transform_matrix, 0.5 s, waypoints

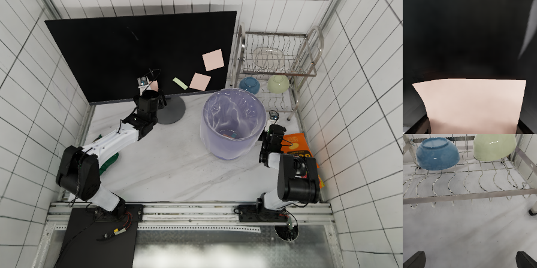R 388 -356 85, 90 -13 -43, -15 -99 -1, 93. L 460 176 236, 94 16 -31, 19 -98 8, 75. Camera -139 -42 955, 48 0 -88, 0 -100 0
right matrix: 0.418 -0.152 0.896 0.388 -0.078 -0.988 -0.131 -0.356 0.905 -0.015 -0.425 0.085; gripper: 0.093
left matrix: 0.292 0.193 0.937 0.460 0.131 -0.978 0.161 0.176 0.947 0.076 -0.311 0.236; gripper: 0.075

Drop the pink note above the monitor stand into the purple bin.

right matrix: 0.417 -0.152 0.896 0.388 -0.078 -0.988 -0.131 -0.356 0.905 -0.015 -0.424 0.085
left matrix: 0.394 0.048 0.918 0.403 -0.005 -0.998 0.055 0.060 0.919 -0.027 -0.393 0.300; gripper: 0.069
